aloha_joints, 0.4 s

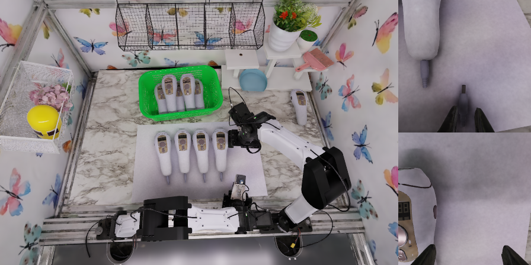R joints 28 100 71 -53 5 31, 306 -156 76, 17 0 -99, -6 -100 -1, 69. L joints -89 125 85 -41 -44 -77, 118 -123 36, 70 -12 -70, -16 -99 1, 21. Camera -39 40 894, 44 -3 -90, -3 -100 2
[-1.562, 2.176, 1.486, -0.710, -0.773, -1.348, 0.22, 0.491, 1.739, 1.245, -0.933, 0.090, 0.536, 0.72]

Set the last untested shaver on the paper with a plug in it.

[-1.576, 2.182, 1.495, -0.723, -0.798, -1.337, 0.22, 0.289, 1.714, 1.276, -0.885, 0.094, 0.317, 0.74]
